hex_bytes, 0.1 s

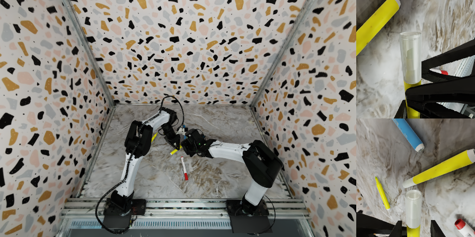R 43 798 452, -44 76 47, 49 65 -58, 32. L 6 801 440, 41 78 -47, 49 -63 -61, 14. Camera 875, 1 77 64, 100 -1 0

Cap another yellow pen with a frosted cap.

81D7FE7E67FB7F87FAA5B8027F580080380A804FFF
